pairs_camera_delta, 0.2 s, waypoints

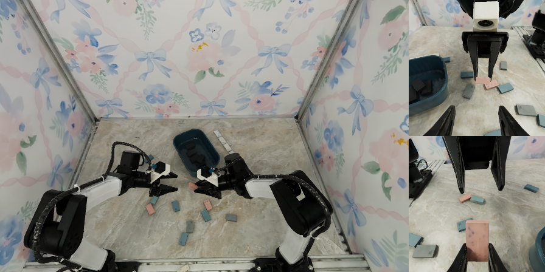R -27 207 868, -93 25 26, -1 -75 66, 23. L -117 181 845, 94 16 32, 9 77 -64, 49. Camera 907, 0 -63 -78

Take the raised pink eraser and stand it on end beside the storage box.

R: position x=-6 y=-9 z=-7 rotation rx=+1.9 ry=-2.8 rz=+2.3 grip=-11 | L: position x=+13 y=-2 z=-6 rotation rx=+0.9 ry=+4.2 rz=+1.0 grip=+1
